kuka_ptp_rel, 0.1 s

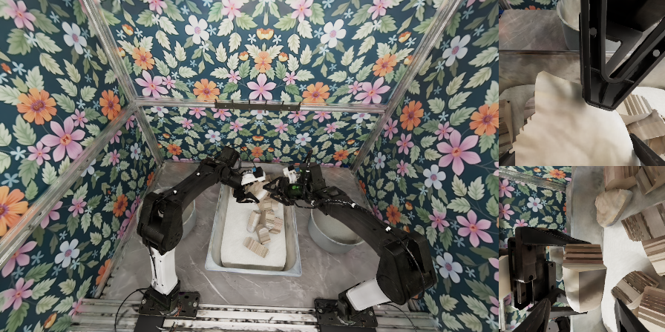R joints 24 87 67 -15 -37 55, 348 -37 236, 32 81 -49, -1 -51 -86, 57. L joints -23 109 94 -47 47 54, 360 16 209, -2 -79 -61, -100 2 1, 81. Camera -118 34 865, 69 2 -72, 4 -100 1

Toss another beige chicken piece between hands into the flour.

R: PTP_REL {A1 0.32, A2 1.10, A3 0.25, A4 0.94, A5 -0.27, A6 1.08}
R: GRIP(58.0)
L: GRIP(80.2)
